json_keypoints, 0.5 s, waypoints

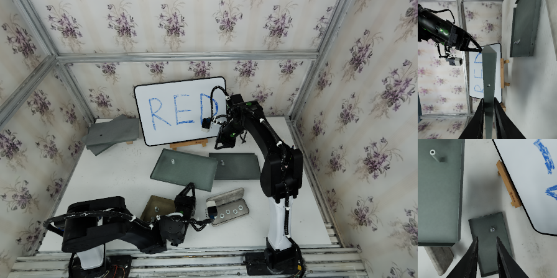R 410 -118 179, 12 48 -87, 98 -22 1, 26. L 232 -12 147, 97 -25 -1, 0 1 -100, 12. Camera -146 -66 863, 65 -2 -76, -2 -100 0
{"right": {"points": [396.0, -175.9, 282.8, 387.7, -112.8, 178.6, 432.1, -122.9, 178.9]}, "left": {"points": [116.0, 17.8, 148.0, 232.1, -12.0, 131.0, 232.2, -12.4, 163.3]}}

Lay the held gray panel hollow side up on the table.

{"right": {"points": [368.4, -77.7, 304.1, 360.5, -15.9, 199.0, 404.8, -27.6, 198.8]}, "left": {"points": [116.1, 17.3, 147.3, 232.2, -12.5, 136.0, 232.4, -12.9, 156.0]}}
